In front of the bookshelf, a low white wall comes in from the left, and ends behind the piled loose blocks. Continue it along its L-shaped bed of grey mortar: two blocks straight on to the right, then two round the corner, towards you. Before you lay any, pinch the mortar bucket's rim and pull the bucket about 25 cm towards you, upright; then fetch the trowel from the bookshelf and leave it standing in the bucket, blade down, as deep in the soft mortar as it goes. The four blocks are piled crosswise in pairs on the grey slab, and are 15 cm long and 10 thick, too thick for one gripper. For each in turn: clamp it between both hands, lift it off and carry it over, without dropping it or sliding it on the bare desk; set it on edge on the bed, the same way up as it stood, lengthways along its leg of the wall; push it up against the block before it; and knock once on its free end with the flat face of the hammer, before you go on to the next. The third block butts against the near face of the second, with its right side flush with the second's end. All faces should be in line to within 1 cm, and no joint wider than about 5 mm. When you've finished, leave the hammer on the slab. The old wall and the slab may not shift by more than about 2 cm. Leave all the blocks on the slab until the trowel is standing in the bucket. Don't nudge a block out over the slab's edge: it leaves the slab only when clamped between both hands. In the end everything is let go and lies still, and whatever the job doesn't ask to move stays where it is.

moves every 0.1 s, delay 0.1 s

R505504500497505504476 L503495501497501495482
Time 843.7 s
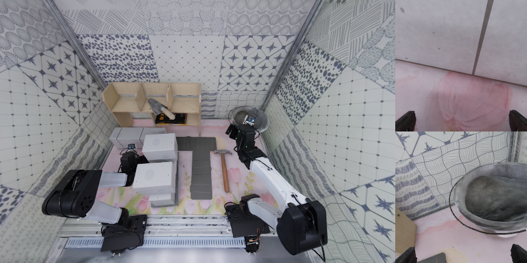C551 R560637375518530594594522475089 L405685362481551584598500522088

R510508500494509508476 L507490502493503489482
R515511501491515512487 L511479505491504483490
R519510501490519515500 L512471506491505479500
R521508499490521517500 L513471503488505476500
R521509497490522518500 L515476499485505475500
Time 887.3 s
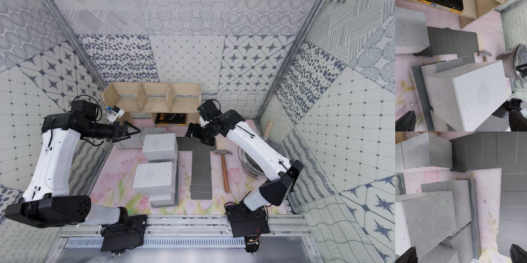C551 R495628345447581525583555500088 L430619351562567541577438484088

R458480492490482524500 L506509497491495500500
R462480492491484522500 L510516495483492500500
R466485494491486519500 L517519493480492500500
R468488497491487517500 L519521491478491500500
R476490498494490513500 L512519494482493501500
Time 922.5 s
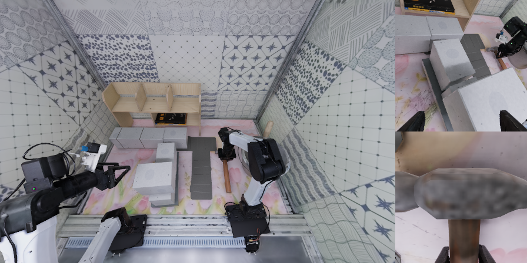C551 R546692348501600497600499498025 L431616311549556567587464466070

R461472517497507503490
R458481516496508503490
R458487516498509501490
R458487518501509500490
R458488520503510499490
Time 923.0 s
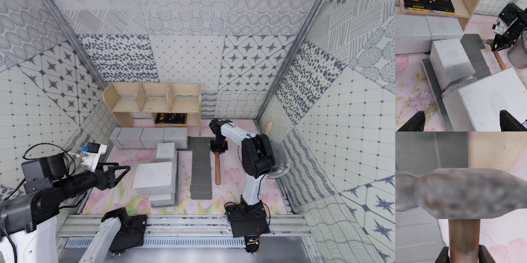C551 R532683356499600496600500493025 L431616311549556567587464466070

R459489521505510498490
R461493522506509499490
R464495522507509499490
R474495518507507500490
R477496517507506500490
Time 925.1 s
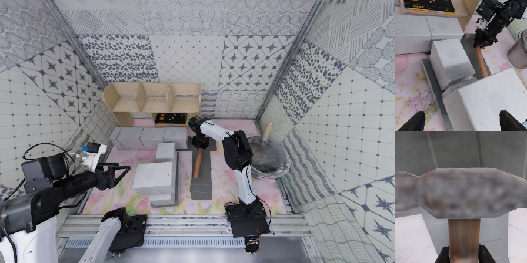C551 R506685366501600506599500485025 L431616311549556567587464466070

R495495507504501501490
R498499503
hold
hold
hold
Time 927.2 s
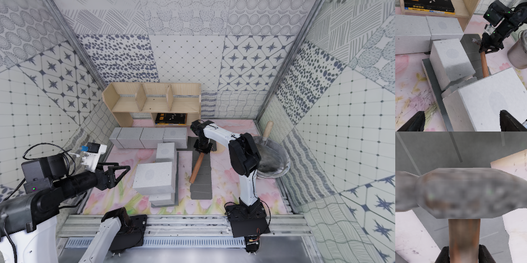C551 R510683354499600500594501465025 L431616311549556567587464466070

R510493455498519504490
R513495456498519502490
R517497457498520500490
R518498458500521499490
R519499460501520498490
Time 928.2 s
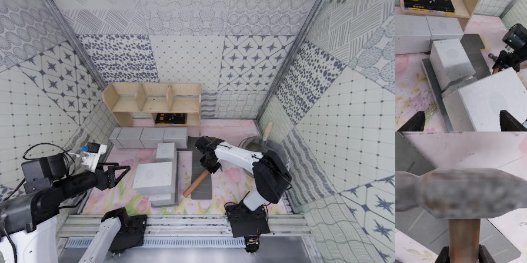C551 R518683329498600503573503432025 L431616311549556567587464466070

R509509490499503498490
R509510493499502498490
R509511491498501497490
R510511490498500497490
R510511490497500496490
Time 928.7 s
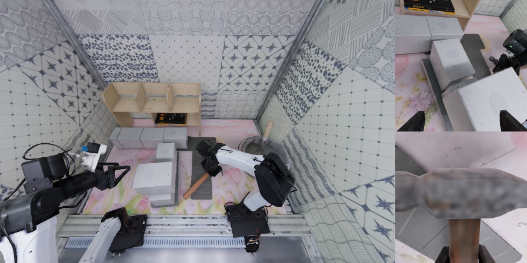C551 R519686327498600504571504430025 L431616311549556567587464466070

R510511489497500496490
R510509490497500496490
R510508490497500496490
R509507491497500496490
R509506491497499496490
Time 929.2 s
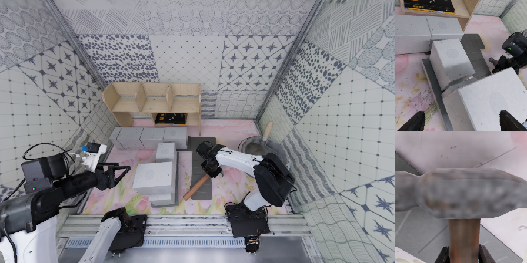C551 R519688327499600504571504429025 L431616311549556567587464466070

R509506491497499496490
R510506491497499496490
R509505492497500497490
R506502494498500498490
R504500497
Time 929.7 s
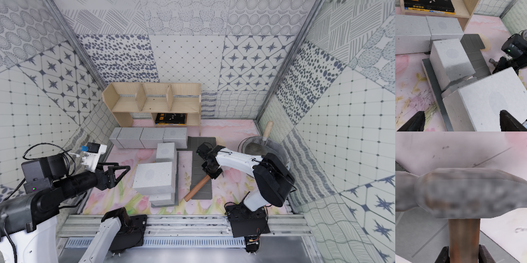C551 R520690325500600503571502429025 L431616311549556567587464466070

R503500498
R502500499
hold
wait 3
R497508500499500501490 L500500500500500500518
R494516500499499503490 L500500500500500500518
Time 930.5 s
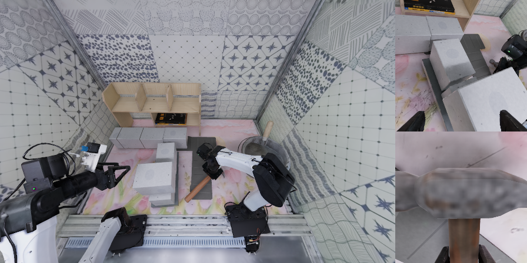C551 R521690325501600502571500429025 L431616311549556567587464466074

R494520500499499503490 L500500500500500500510
R494521500498500503490
R494516500498500503490
R494512500498499503490
R497508497497499502531
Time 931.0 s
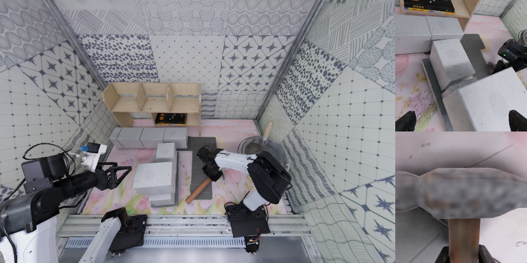C551 R522696324502600501571499429025 L431616311549556567587464466088

R500507494496499500531
R501498492495499499526
R502488491495500499500
R499476490495498501500
R493465491495498504500
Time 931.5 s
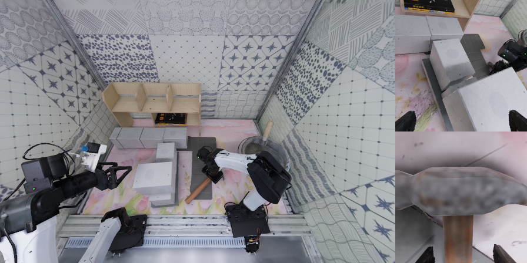C551 R522695323503600499571497430054 L431616311549556567587464466088

R485461491497495509534
R480462487496493513534
R477465482497489515519
R474465480498487517500
R472465480500485518500
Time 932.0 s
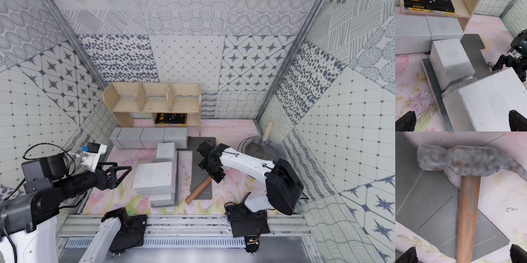C551 R518679322492600503574508434088 L431616311549556567587464466088

R471464481501484518500
R470463482502484519500
R468462483502483519500
R467461484503483520500
R466460485503482521500
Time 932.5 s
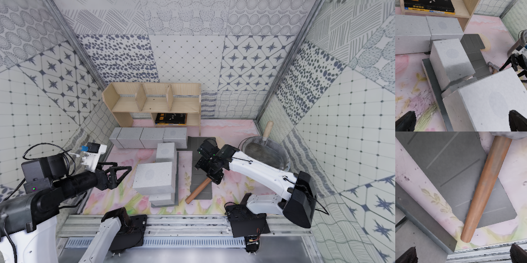C551 R510665316472596507581527448088 L431616311549556567587464466088

R466458485504482521500
R464456486505482522500
R469465489504485518500
R469464490503484519500
R468461489504483520500
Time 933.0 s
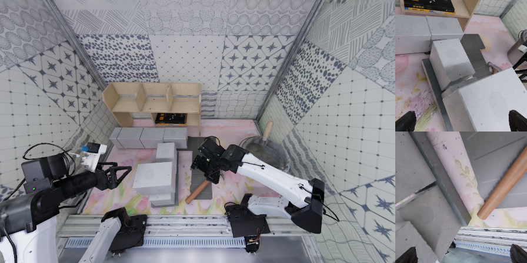C551 R502651312454588508581546465088 L431616311549556567587464466088

R472466490503485517500
R470461488504484519500 L501503500495498498500
R469458487505483520500 L501506499489496496500
R472465489504485518500 L500506500490496497500
R471466491505486517500 L501508499485494495500
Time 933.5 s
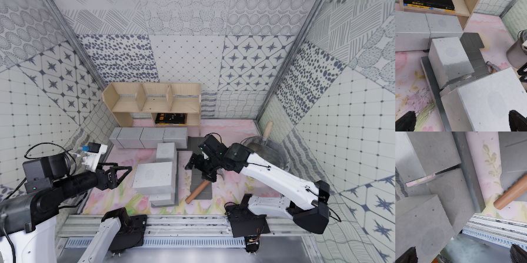C551 R496640308441580505578559478088 L431617311549557566587461468088

R471468493505486516500 L503512497480492492500
R464465492506484517500 L508513495476492489500
R459463493507483518500 L510513494474492488500
R456466492508482518500 L511512494474493488500
R455467491508482518500 L512511495475494488500
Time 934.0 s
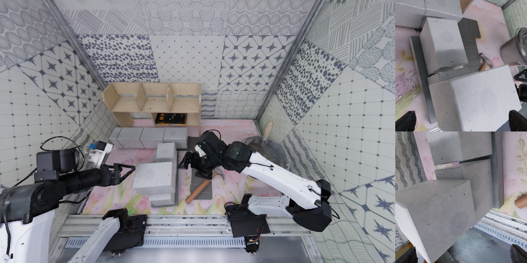C551 R489631306431572503572569492088 L434621310553565554583447483088

R463473492506486515500 L508509496481496492500
R471478494504489512500 L505506497487498495500
R479483496502492509500 L503503497493499497500
R483486496501493508500 L503500497496500498500
R484488496501493507500 L503500497497500499500
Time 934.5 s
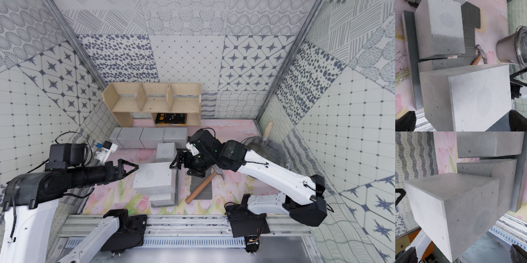C551 R483626305426567500567574502088 L436624309556570544579438496088

R485489495501494507500 L503500497
R485489495501494507500 L502500497
R487490496500495507500 L501500498
R486498500501497505500 L502508501496499500500
R484507503501500502500 L504514505495497501500
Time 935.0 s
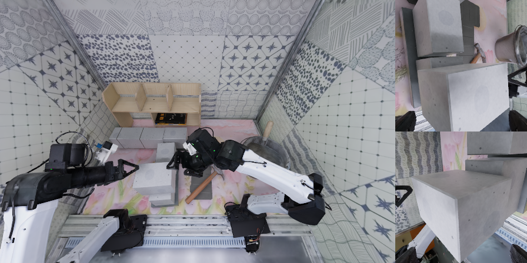C551 R480624304423563498563577505088 L437624308557570543578437497088

R488510503 L503515506495497502500
R487513502501502500500 L504516508495496501500
R488513502 L505514509495495500500
R488514502500503500500 L507515509495496499500
R491514503499504499500 L504512508496496500500
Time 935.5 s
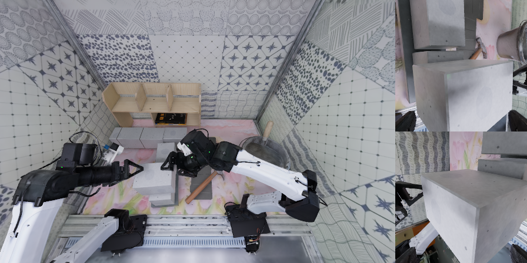C551 R474624303420560496559580509088 L441629308558573537577437503088

R495515504498504498500 L503510507497497500500
R497515502498503497500 L503509505498499501500
R498516501498503496500 L504511503498500501500
R498518499498502496500 L504511502497501501500
R499519499497502496500 L504511502497501501500
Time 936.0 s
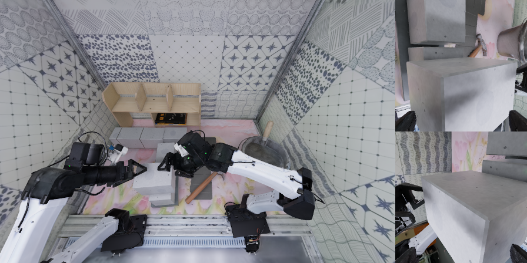C551 R471626303419559496558581509088 L443632308559574533577436506088

R500518500497503496500 L502509503
R501515501498503496500 L501508503
R502513502498503496500 L499507504
R502512502498503496500 L499506504
R502512502498504496500 L499506504
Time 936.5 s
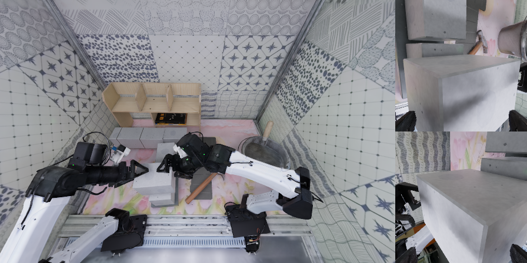C551 R470627302420559495559580509088 L444633307560574530577436507088

R503512503499504496500 L499506504
R503511502499503497500 L499504503
R503508502499502498500 L499502503
R501503501
hold
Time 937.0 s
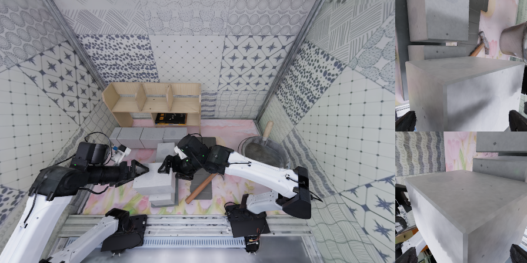C551 R470631303421562495561579506088 L444634308559575531577437507088

hold
hold
hold
R499495500501500501477 L501498500500501499478
R498491500501500503477 L503496500501502498478
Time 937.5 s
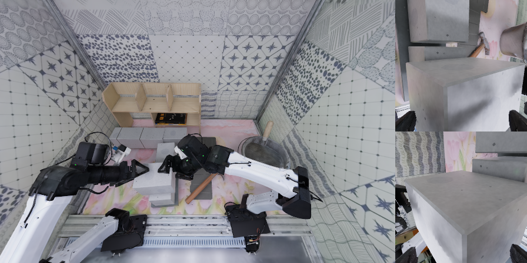C551 R470631303421562496561579506083 L444634308558575531577437507083

R496488500501500504487 L504493500502503498488
R494484499502500506500 L506491500502504497500
R494484499502500506500 L505491501502504497500
R494484499502500506500 L505491500502503497500
R494484499502500506500 L504490500503503497500
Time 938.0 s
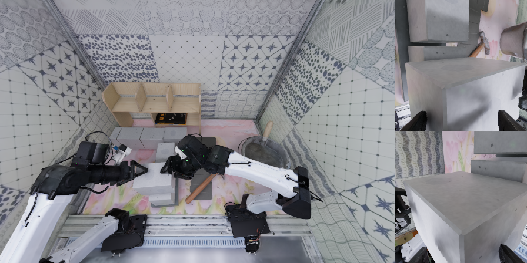C551 R470631303422562497562578505066 L444634308559575530577437507067

R494484499502499506500 L504490500503503497500
R494484499502499506500 L504490500503503497500
R494484500502499506500 L505490500503503497500
R494484500503499506500 L505491500502502497500
R495485500502499506500 L504491500502502497500
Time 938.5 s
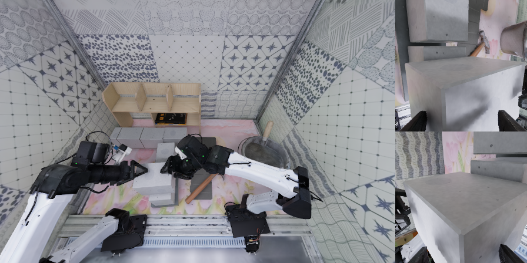C551 R470631303422562497562578505066 L444634308559575530578437506067

R495485500502499506500 L504492500502501497500
R495485500502499506500 L504494500502501497500
R495485500502499506500 L504495500502501497500
R495485500502499505500 L504495500502501497500
R496489499502498505500 L505497498500501495493
R497493497501498505500 L506499496498502494493
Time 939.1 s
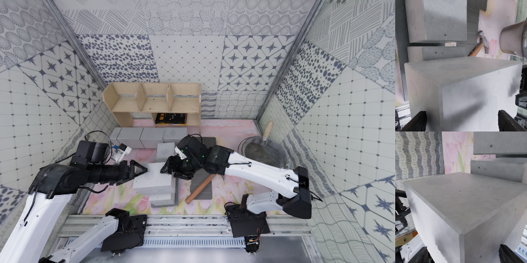C551 R470631303422562498562578505066 L444633308559575530578437505066

R492486497502497509495 L510498493497504491492
R488480498503496513495 L515496491497506488495
R486473497503495515493 L519489492498508486493
R483464497504494518495 L523483494499510483495
R481460498504494518494 L524480494498511483494
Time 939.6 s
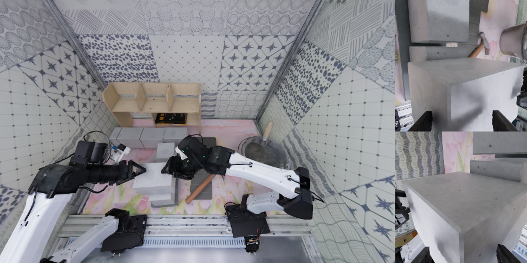C551 R471631303422562498562578505060 L443634309559575531577437507055

R479456499504494519500 L525476493499511482500
R477454499504494519495 L525472493499511482495
R475452500504493519500 L525468492500510481500
R473450501504493519500 L524466492501510481500
R472449501504493520500 L523467492501510482500
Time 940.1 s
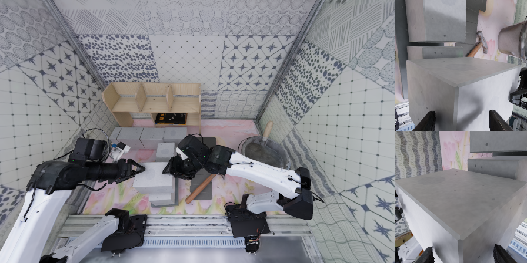C551 R472631303423564497564577504055 L443631309560574530576436507050

R472447500505493521495 L524469491501510482495
R473445500505493522495 L525469491500511482495
R472445499505493522494 L525470491501511482500
R471445500506493523500 L525471492501511482500
R471449500505493522500 L525475492501511482500
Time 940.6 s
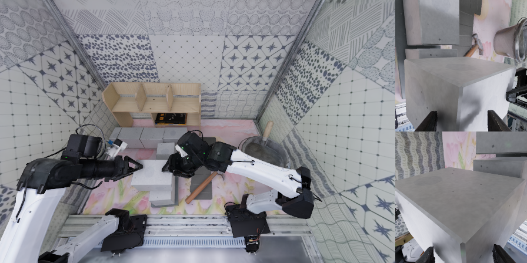C551 R472626303423564498564577504053 L443626310560574531576435506046

R471452500505493522500 L525478491500511482500
R471454500505493522507 L525480491500511482500
R471454499505493522500 L526481491499511482500
R471454499505493522500 L526481491499511482500
R471454499505493522500 L526481491499511482500
R471454500506493522500 L526481491499511482500
R471454499506493522500 L526481491500511482500
R480453500506493522500 L529481498504511484500
R488453501507493523500 L531481505508510486500
R496455504507492522500 L539479513509510486500
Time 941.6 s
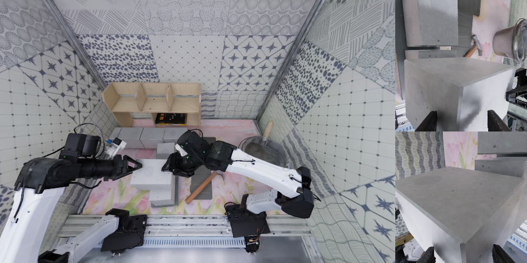C551 R472625304423564498564577504053 L443624310560573532576435504046

R501457505507491522500 L544479520509509486500
R506465507505490519500 L546482525506507488500
R510472507504489516500 L546485528505505489500
R513476508503489515500 L548486531504505490500
R516479507503488514500 L549484532505504491500
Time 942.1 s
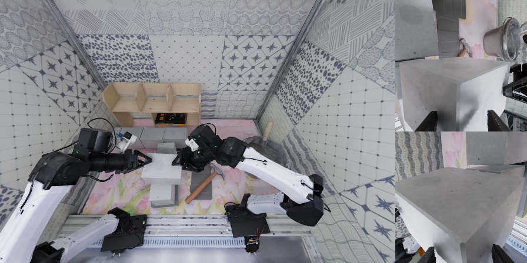C551 R482624309423564501564577502052 L454622316564569532574433496046

R517475505504488515506 L549481532507504491500
R517471504504487516500 L549478532508504491500
R515473504503486516500 L549476531509503490500
R513477504501486515500 L550473530509504490500
R513480504499486514500 L551473530510504490500
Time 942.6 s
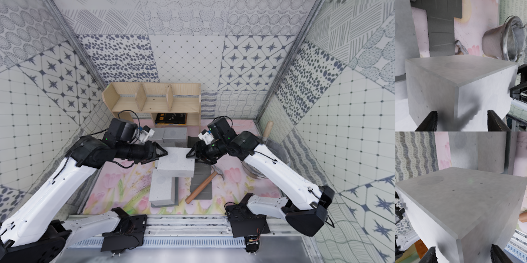C551 R496624318423564503564577500050 L467625326564572527576435497046

R514481504497487514500 L551473531510504489500
R513481504497487515500 L552473531510504488500
R512481504497488516500 L553473531510504488500
R511482504497488517500 L553474530511505488500
R509482504497489518500 L554475530511505487500
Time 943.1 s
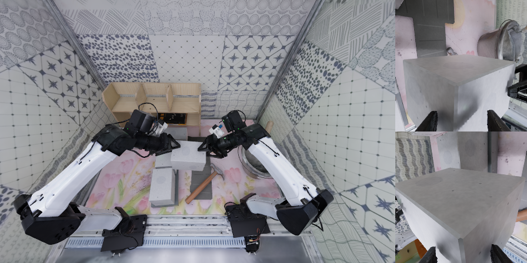C551 R508625327424564505564577498050 L480625335564573526576435495046

R507483505497490519500 L553477530511505487500
R505483506497490519500 L552478530510504487500
R504483507496491520500 L552480529510504488500
R503482507496492521500 L552481529510504488500
R503483506495493522507 L552481528510504488495
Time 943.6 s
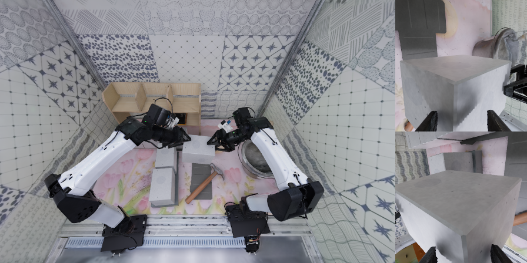C551 R519629338424565508565576497050 L491628346565572526575434494046

R502482505495494522500 L552482527510504489495
R501482506494495523500 L552482527510504489500
R500481507495495523500 L551482528510503489500
R495481509496495525500 L552485526511503488500
R490480511498495526500 L553488523512503488500
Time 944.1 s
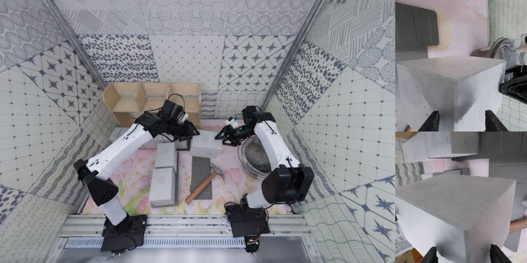C551 R530634349425565512565576497048 L502631357566571527574433493042

R484485507496495526500 L548491521513502488500
R480489505494495526500 L546491520514501487500
R477491503494495526500 L541490520515500487500
R476493501493495526500 L539492520516500487500
R476494500493495526507 L537496520515499488500
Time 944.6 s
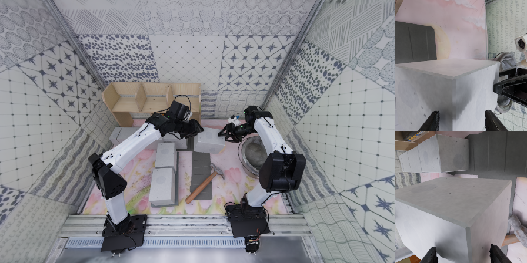C551 R534641359425565516565576498048 L507635366565568534574433492042

R476496499492495525500 L536500521515498489500
R476495500493495525500 L535501522514498489500
R476493501493495525500 L534500522515498489500
R476491502494495524500 L533499522515497489500
R475490503495495524500 L531499522515497489500
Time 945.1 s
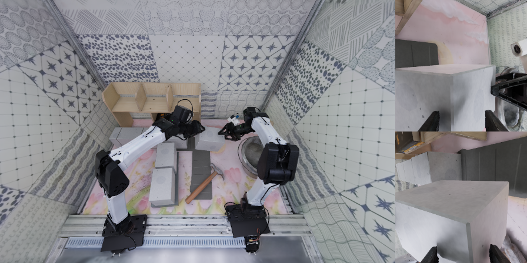C551 R537650368426564518565576498047 L509642374563564544574433492042

R475489503495495524500 L530499522514497490500
R476488503495495524500 L530498522514497490500
R475488502494495524500 L529498520514497490500
R474488500494495523500 L528498517514498490500
R473486496494494523507 L527497513512499490500
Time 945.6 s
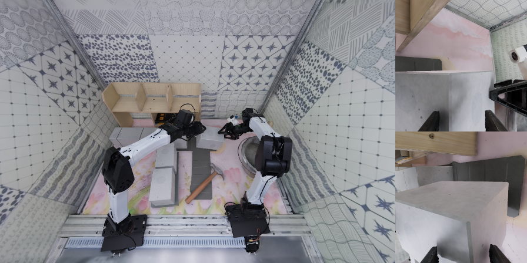C551 R538658376426564520565576499047 L510650383560560553574433492042

R472485493493494523500 L527495511511500490500
R472484491493494523500 L526494508511500490500
R471485489492494523500 L526494506510501491500
R470485487492494523500 L526495503510501491500
R470485486492494523500 L526496503509502491500
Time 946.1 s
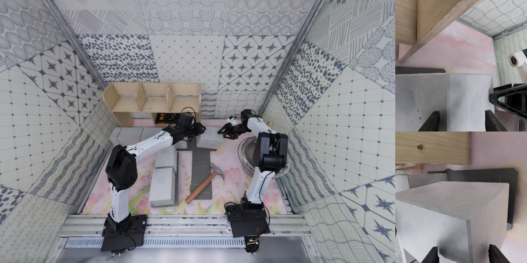C551 R539664381426564521565576500046 L510655387558557558574433492042

R469485485491493523500 L527497500509502491500
R468487484490493523500 L528498499509503491500
R467488482489493523500 L530500496508503492500
R466487482490493523500 L531500495508504492500
R467487482490493521500 L529503494506503493500
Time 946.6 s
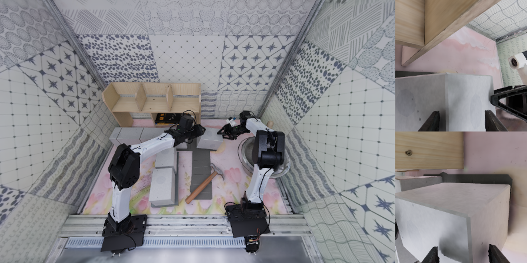C551 R539668383426563521565576500046 L510660390557555561574433492042

R468492480488493520500 L527510492504503495500
R469495477486493519514 L525516489502503497500
R470498476486493517500 L524521487500503498500
R472503476485494515495 L523526486498503499500
R475507476485495513487 L523526485497504500500
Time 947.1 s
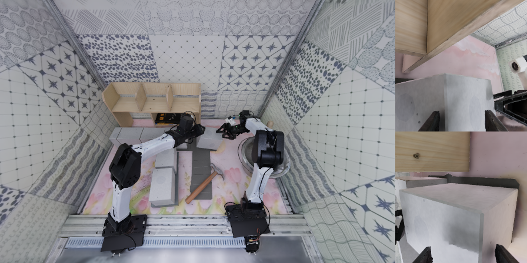C551 R538667384423560522562578501057 L509660392555553565574433492042

R476508475485495512494 L524528484496504500500
R477507475485495512500 L526529482496505500500
R478509474485495511500 L525531481495505501500
R479511474484495510500 L525533480494506501500
R480512473484495509500 L525534480494506502500
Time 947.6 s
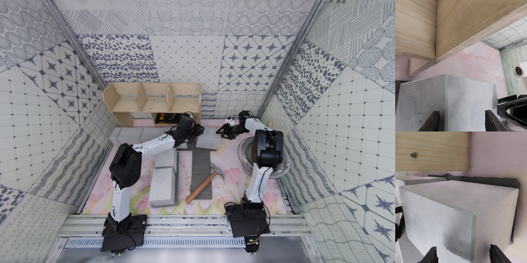C551 R537668384423560521562579500048 L508661393552553566575434494042

R481514473484496509500 L524536479493506502500
R481514473484496509500 L524536479493506502500
R482514473484496509500 L525535479493506502500
R482514473484496509500 L526534478493506501500
R483514473483496509500 L527533478493507501500
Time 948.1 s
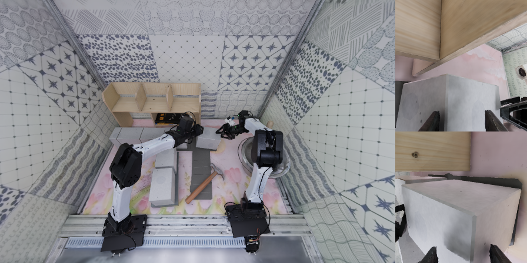C551 R536668384423560521562579501048 L507662394551554567576435495042

R483514473483496509500 L527533477493507501500
R483514473483496509500 L528532477493507501500
R483514473483496509500 L528532477493507501500
R484514473483496509500 L528532477493507501500
R484514473483496509500 L528532477493508500500
R484514473483496508500 L528531477493508500500
